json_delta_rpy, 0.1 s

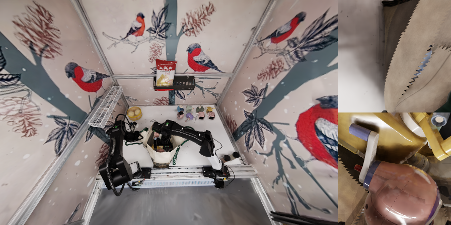R 116 117 171, -42 27 -87, 7 -94 -32, 87. L 221 281 174, 26 -53 -81, -5 -84 54, 10. Camera -120 59 884, 65 -1 -76, -2 -100 0

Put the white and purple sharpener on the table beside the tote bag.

{"right": {"position": {"x": -1.6, "y": 0.3, "z": -3.1}, "rotation": {"roll": -0.3, "pitch": 0.2, "yaw": 0.0}, "grip": 0.97}, "left": {"grip": 0.05}}
